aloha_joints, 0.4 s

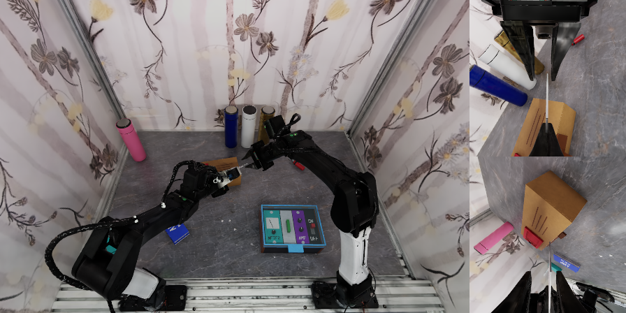R joints 26 118 105 -45 -31 84, 422 0 177, 18 66 -73, -70 -44 -57, 28. L joints -26 84 43 19 13 42, 369 70 174, 69 -62 -37, -70 -44 -56, 1. Camera -116 62 882, 62 -2 -78, -1 -100 1
[-0.457, 1.471, 0.744, 0.336, 0.236, 0.729, 0.01, 0.451, 2.052, 1.838, -0.791, -0.533, 1.470, 0.28]

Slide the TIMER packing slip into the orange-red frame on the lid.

[-0.457, 1.471, 0.744, 0.336, 0.236, 0.729, 0.00, 0.467, 2.108, 1.829, -0.734, -0.513, 1.509, 0.28]
